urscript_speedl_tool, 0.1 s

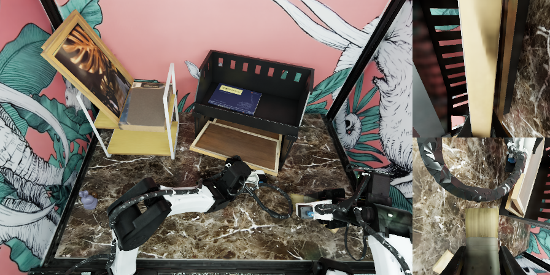R 320 680 304, -36 77 52, -3 -57 82, 37. L 117 735 494, 28 35 89, -15 93 -33, 14. Camera 880, 0 77 63, 100 0 0

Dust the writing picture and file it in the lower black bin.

speedl(in_tool([0.000, 0.000, 0.000, 0.00, 0.00, 0.00]), a=5) # right
rq_move(255) # right
speedl(in_tool([-0.012, 0.031, 0.143, -0.03, -0.01, 0.04]), a=5) # left
rq_move(255) # left
